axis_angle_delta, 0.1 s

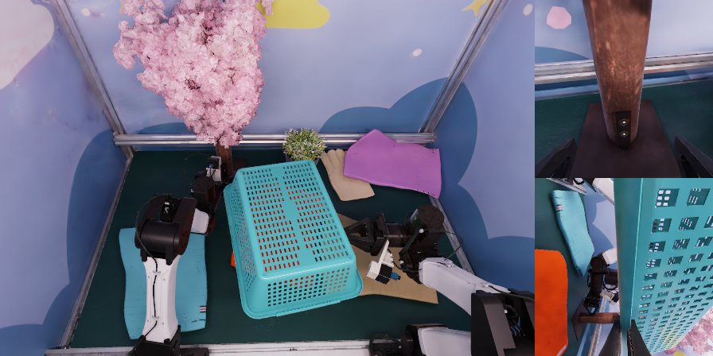R 228 -127 238, 3 100 0, 2 0 100, 8. L 565 207 81, 97 -17 -18, -17 -99 0, 91. Camera -125 78 885, 64 -3 -77, -3 -100 2

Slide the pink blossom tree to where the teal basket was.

right position: 0.0 0.0 0.0; gripper: 0.0
left position: 0.4 -0.1 -0.1; gripper: 9.0
